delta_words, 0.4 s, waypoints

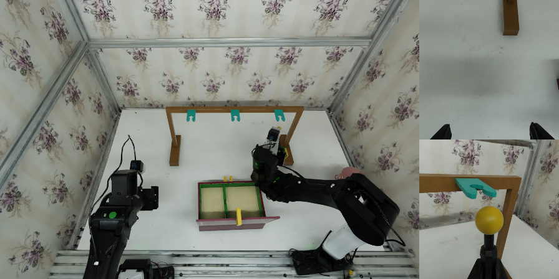R 245 669 517, 47 3 88, 88 -11 -46, 11. L -220 709 327, 0 77 63, 100 0 1, 70. Camera 891, 0 79 61, 100 0 0

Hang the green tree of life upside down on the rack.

R right 4 up 18 away 12 tipaway 4 cw 1 tipleft 4 close 11 L right 0 close 1
